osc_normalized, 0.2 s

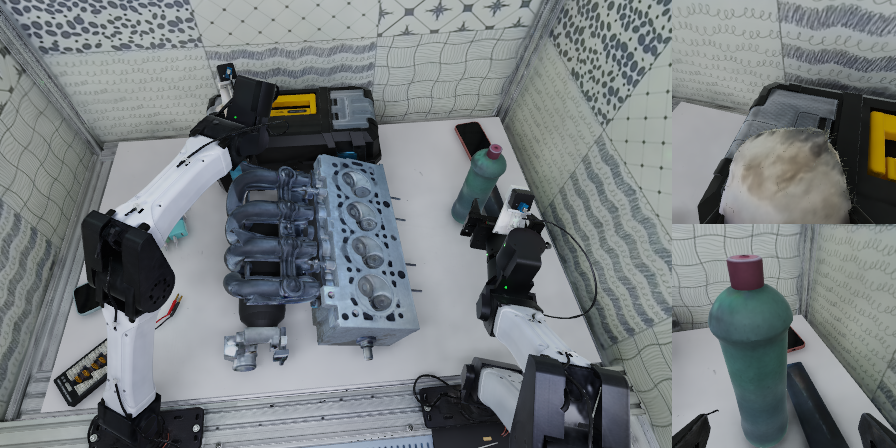R 331 -400 163, 95 -28 -17, -28 -96 0, 88. L 563 125 230, 81 32 -49, 32 -94 -8, 55. Camera -90 -45 826, 53 -3 -85, -8 -100 -1

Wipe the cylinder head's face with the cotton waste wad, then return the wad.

[0.000, 0.000, 0.000, 0.000, 0.000, 0.000, -1.00, 0.078, 0.054, -0.147, 0.007, -0.001, 0.008, -0.13]
